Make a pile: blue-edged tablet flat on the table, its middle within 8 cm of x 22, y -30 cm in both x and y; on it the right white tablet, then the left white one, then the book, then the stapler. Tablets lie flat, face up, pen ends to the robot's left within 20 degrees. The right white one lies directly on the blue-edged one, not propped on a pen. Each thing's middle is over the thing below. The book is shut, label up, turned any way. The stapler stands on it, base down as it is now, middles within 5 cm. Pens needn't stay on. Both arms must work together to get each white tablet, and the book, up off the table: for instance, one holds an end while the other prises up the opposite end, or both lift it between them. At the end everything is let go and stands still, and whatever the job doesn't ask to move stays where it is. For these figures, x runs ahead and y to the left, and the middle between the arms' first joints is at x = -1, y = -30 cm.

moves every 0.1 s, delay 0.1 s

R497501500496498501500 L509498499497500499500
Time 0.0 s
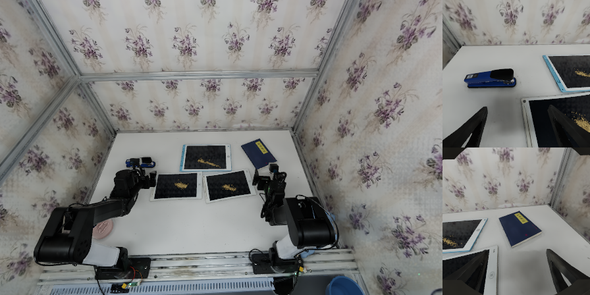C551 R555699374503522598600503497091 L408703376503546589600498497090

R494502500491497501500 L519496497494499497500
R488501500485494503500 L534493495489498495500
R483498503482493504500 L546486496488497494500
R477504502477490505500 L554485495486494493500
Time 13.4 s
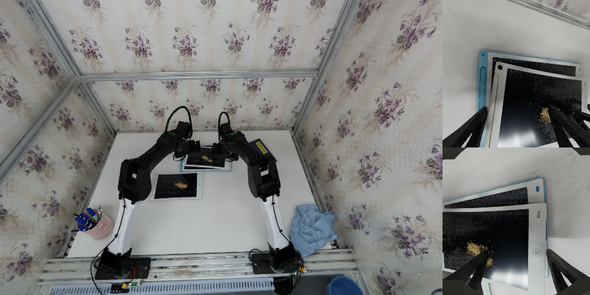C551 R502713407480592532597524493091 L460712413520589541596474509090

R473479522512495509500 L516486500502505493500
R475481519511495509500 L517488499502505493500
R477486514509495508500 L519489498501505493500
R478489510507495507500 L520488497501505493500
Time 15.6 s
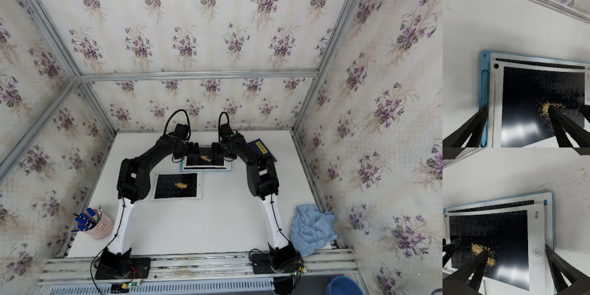C551 R500716412476590537596527498091 L459717414524588540596472505091

R518486497 L477488489497502501500
R512478492 L473481485497499503500
R502472481501500498500 L463474473497497504500
R495465472 L456466465499496504500
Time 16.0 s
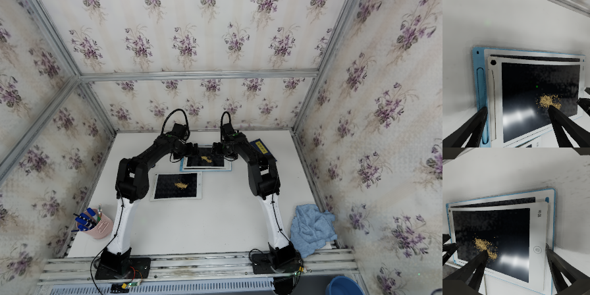C551 R500715411472590534596529501091 L458716411529589536595469500091

R485466461 L448465455500496504500
R480470456502501498500 L445467454502495504500
R480480454502503497500 L443475453503495504500
R482486458502504497500 L443484452503495504500
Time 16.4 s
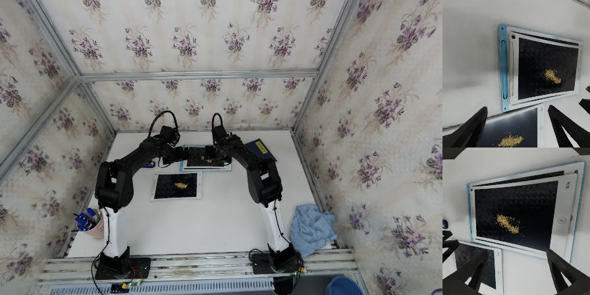C551 R489707396469590531595531507091 L447708397528590534595469502091

R484492461503506497500 L444493450502496504500
R484495463504507497500 L445498450502496504500
R485500466505507497500 L448503452502497504500
R485503470506507497500 L450507453502497504500
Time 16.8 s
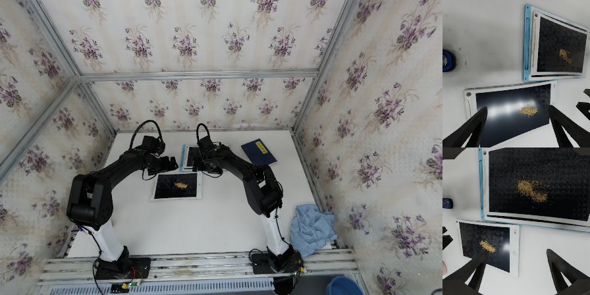C551 R479707380469591528595530509091 L435707382528589535595469505091

R491507479506507498500 L457512460502497504500
R496509487506508498500 L463516466502497504500
R504508498507508498500 L472516477502498504500
R508506505507508498500 L478515483501498504500
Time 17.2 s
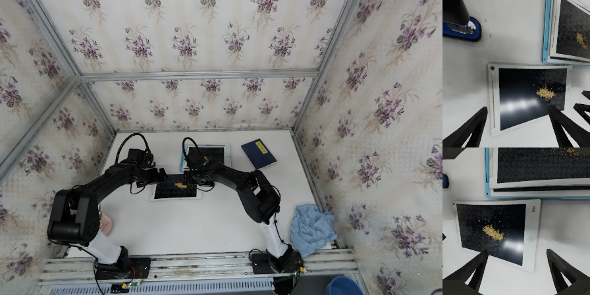C551 R468713365469591527595529510091 L423711367527589536595469506091

R513506511507508498500 L483512491501498504500
R515507513507507498500 L485511494501498504500
R516508513506506497500 L486511495501497504500
R517508513505506497500 L486513493499497504500
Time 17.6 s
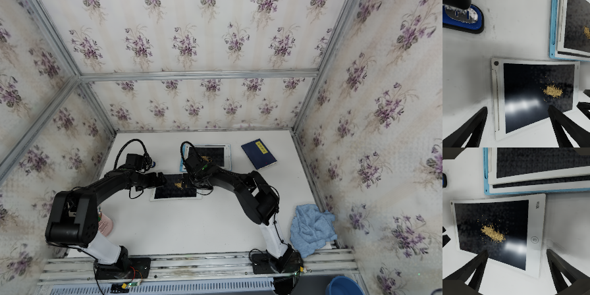C551 R467716364469590529595530509091 L422715366528588538595468504091

R516507512505505497500 L485514492498497504500
R517510511504505496500 L485514491497497504500
R518511510503505495500 L485516491497496505500
R518512510503505495500 L486517489496496505500
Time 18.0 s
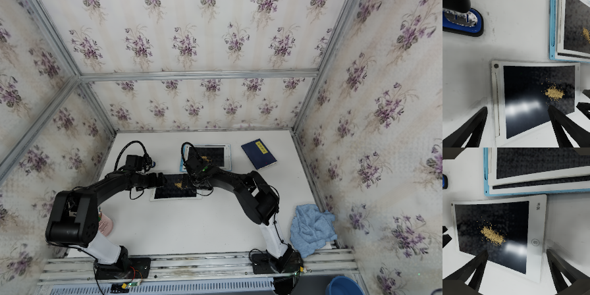C551 R467716365467589531594532509091 L422716367528587540595468503091

R519512510503505495500 L486515489496496505500
R519512509503505494500 L486512490496496505500
R520511509502505494500 L486511490496496505500
R519510509502505494500 L486511489495496505500
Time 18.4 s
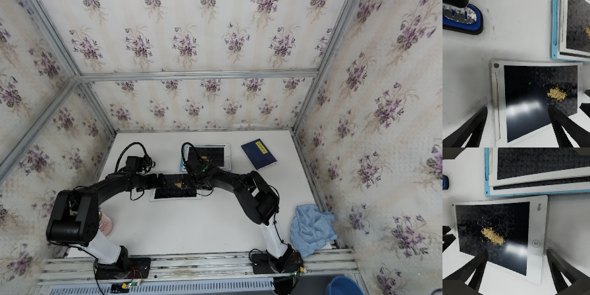C551 R466717365467589531594532509091 L422717367528587541595468503091

R519510509502505494500 L486511489495496505500
R519510509502505494500 L486510490495496504500
R517510508502505495500 L489507492496497503500
R513508506501503496500 L493504494497498502500
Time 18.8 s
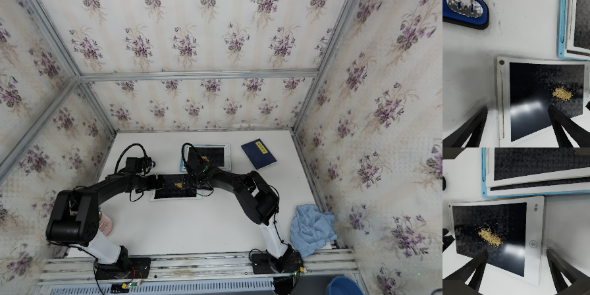C551 R467717365468589532595531509091 L420719366526588540595470505091

R509504505501503498500 L497502496
R506502504 L499501497
R504502502 L500501497
R502502500 L500501497
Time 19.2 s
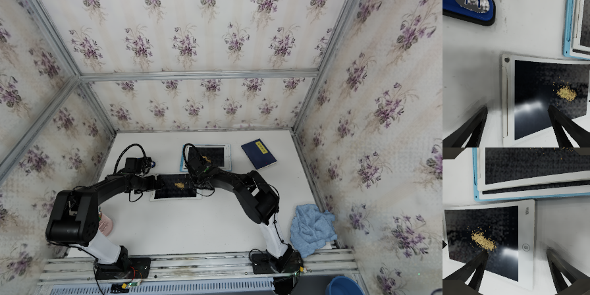C551 R470719367472589535596528506091 L419719365524589539596471507091

R502502499 L500501497
R502502499 L500501497
R502502499 L500501497
R501502499 L500501497
R501502499 L500501497
R501502498 L500501497
R501502498 L500501497
R501502499 L500501497
R501502498 L500501497
R501502498 L500501498
R501502498 L500501498
R501502499 L500500498
R501502499
R497502503 L505501504
R493502507 L510501509
R488501507 L514501509
R485501505499499501500 L516500509
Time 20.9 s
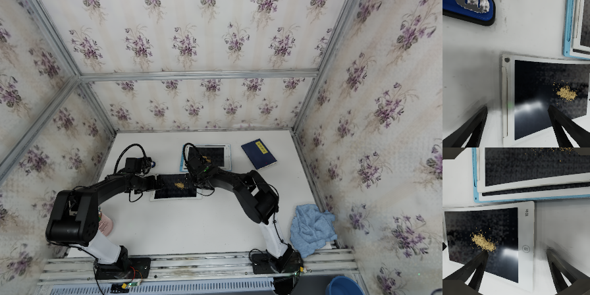C551 R469719368472589535596528506091 L419720365523589538596472507091

R482500500 L520500508500499497500
R480500497499498503500 L524499508501500495500
R481500497499498503500 L522499508501500494500
R481499496499498503500 L523498508501501494500
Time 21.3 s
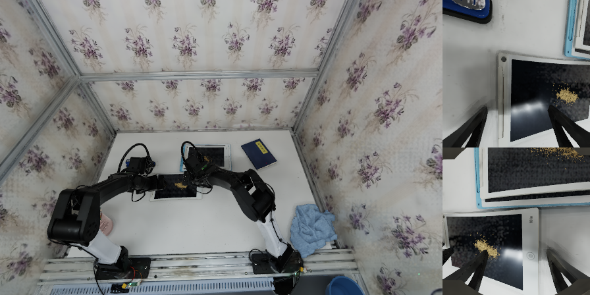C551 R468719370473589536596528504091 L421720365520590538596475509091

R478499496499498503500 L524498508501501493500
R476498495499497504500 L525497509501502493500
R476498494499497504500 L525497509501502493500
R476497493499497504500 L525496509502502492500
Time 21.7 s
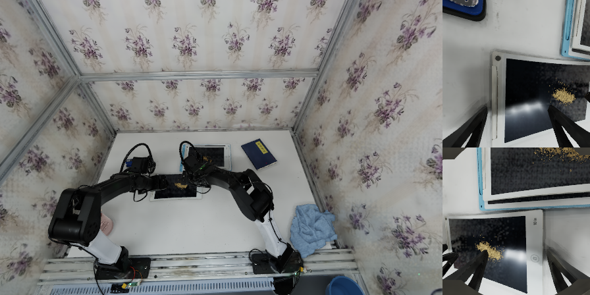C551 R466719371473589536596528503091 L423720365521590538596474510091

R475497493499497504500 L525496509502502492500
R476496493499497505500 L524496509502502493500
R476496492499496505500 L523496509502503493500
R476496492499496505500 L523496509502503493500
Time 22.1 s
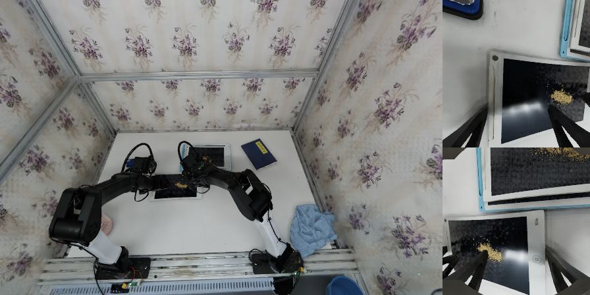C551 R465719371474589537596527502091 L424720365520590538596474511091

R476496492499495505500 L523496509502503492500
R476496492499495506500 L523496509502503492500
R476496492499495506500 L523496509502504492500
R476496492499495506500 L523496508502504492500
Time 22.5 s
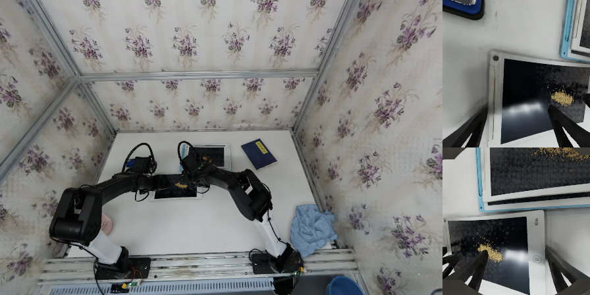C551 R465719371475589537596527502091 L424720365519591538596474512091

R477496492499495506500 L523496508502505492500
R477496492499495506500 L522495508503505492500
R477496492499495506500 L522496508503505492500
R477486492502496506500 L523488507506504492500
R477476491505497506500 L523480507509503492500
R477461490505497506500 L522468506508503492500
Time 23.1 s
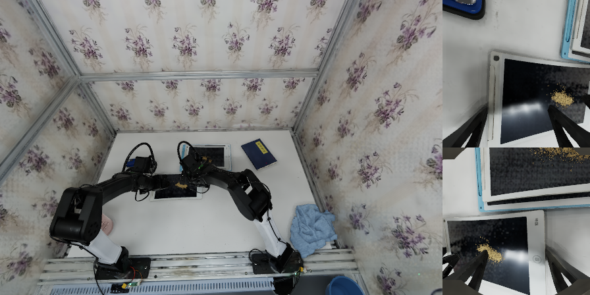C551 R465719371476590537597526501091 L424720365519591537596475513091

R476445490504496507500 L522455505508504492500
R475432492504496509500 L520444509509504492500
R474433496505496511500 L519448515510504492500
R474426498507496512500 L519444517511504492500
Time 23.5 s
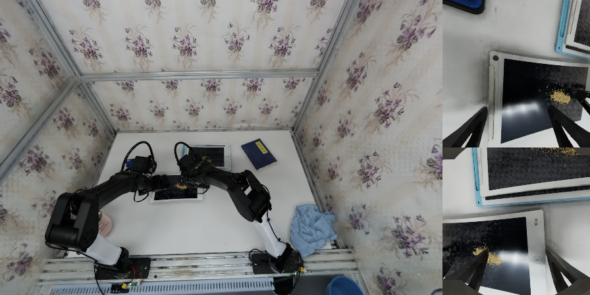C551 R466718369480592535598521501091 L425716362519592535596475514091

R479429505507496513500 L524450522510504493500
R484430512507495513500 L529451527509504493500
R493436523507495514500 L538455538510504492500
R499441531508494514500 L544464545509503492500
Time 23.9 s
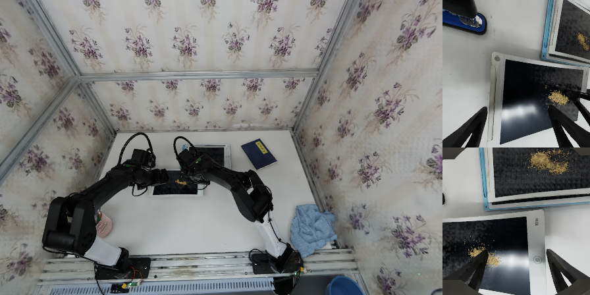C551 R468709371482592535598519499091 L427705365519591538596474513091

R495446528508493514500 L541475540507503493500
R494450528508491514500 L540480539506502494500
R493452530507490514500 L539480541506501494500
R491456527507490514500 L537479540508501494500
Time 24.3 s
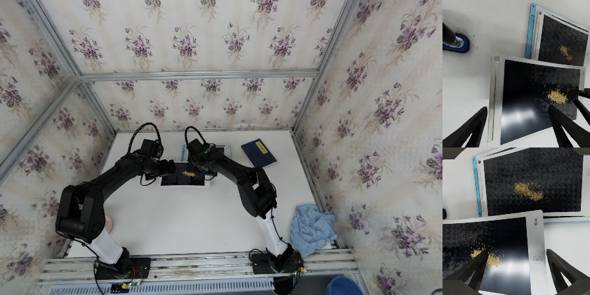C551 R476705380482592536598521497091 L435702375520591538596474513091

R494463530507491513500 L540479543508501494500
R495474528505490511500 L541480543508501494500
R492479525504490510500 L539480542509501494500
R494482527504490510500 L541482543509502493500
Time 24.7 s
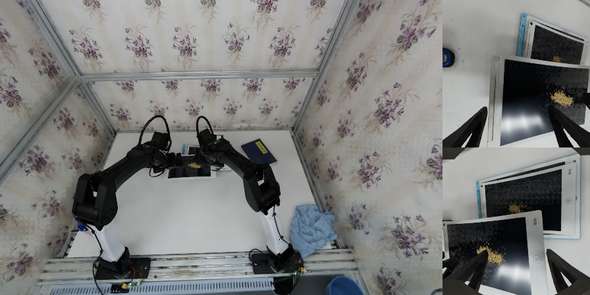C551 R484701391479590538597524498091 L442702385519591537596474514091

R496483527504489509500 L542483543509502494500
R493481523504489509500 L540482542509502494500
R495483526504490509500 L542485542509501494500
R495485524504489509500 L541486540508501494500
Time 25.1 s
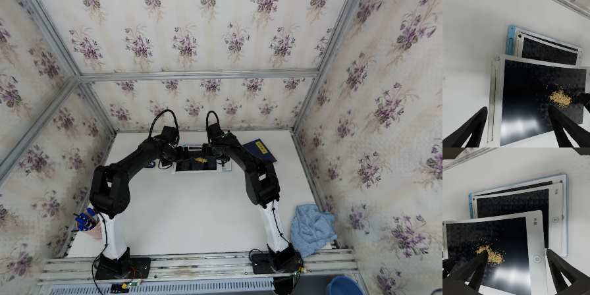C551 R491703401478590538597524498091 L449703395519591538595474514091

R493486523504490509500 L539487538508501494500
R492488519503490509500 L537490534508502494500
R487488515503490509500 L534491528508502494500
R485487512504490509500 L531490526508502494500
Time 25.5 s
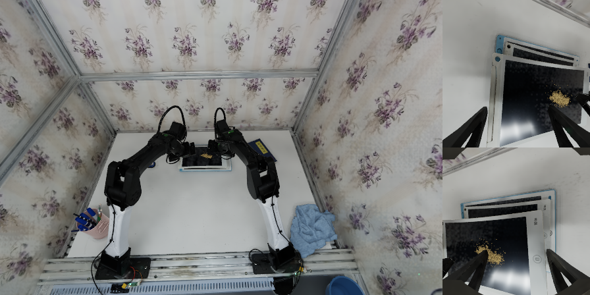C551 R497707409477590537597525499091 L455706403519591538595474515091

R483486510504490508500 L529489524508502494500
R481483508504491508500 L528487522509502494500
R479482508505491509500 L525487520509502494500
R479483505505492509500 L524488518509502494500
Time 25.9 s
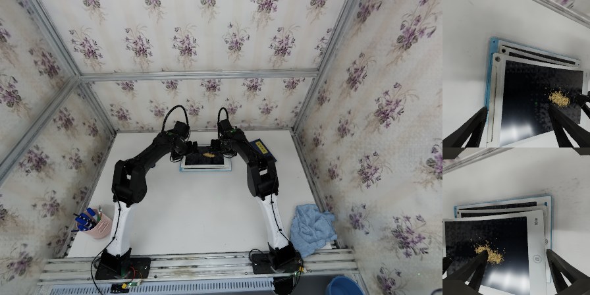C551 R499710412477590536597525500091 L458708407519591537595474516091

R478485504505492509500 L525489518509503494500
R478487505505492508500 L525490518509503494500
R479490504504492508500 L525490519510503494500
R479490503504493508500 L524486518510503494500
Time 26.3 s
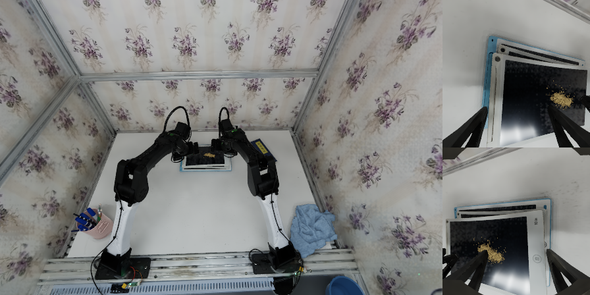C551 R500710413476590537597526501091 L459711407518591537595474516091

R478487502504493508500 L524483518511503493500
R478484502504493508500 L523481519511502493500
R478483501504493508500 L523480519511502493500
R478483501504493508500 L523480519511502493500
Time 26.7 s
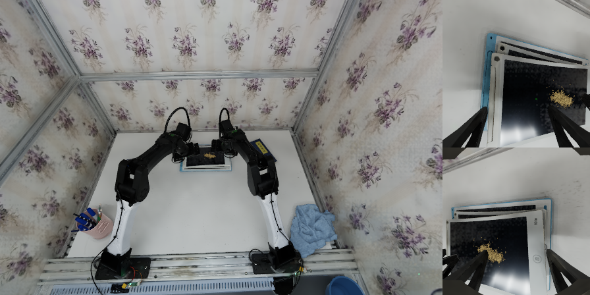C551 R500711413475590536597526502091 L459712407518592536595475517091

R478484501504493508500 L523480519511503493500
R478484500504493508500 L522481517511503493500
R478485499503494507500 L522483515510503493500
R478486497502494507500 L521486512508503494500
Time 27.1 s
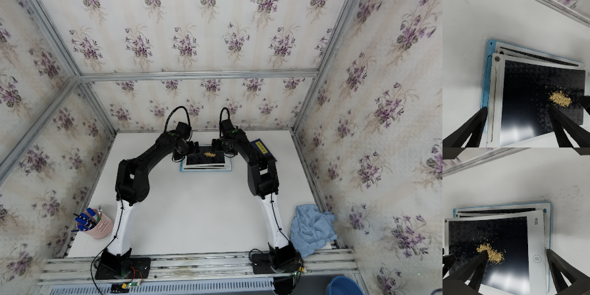C551 R500711415475589538597526503091 L459711409518591538595474517091

R478487495501494507500 L520487510507503494500
R478487495501494507500 L520487510507503494500
R478487495501495507500 L521488509506504493500
R478486496501495507500 L521488509506504493500
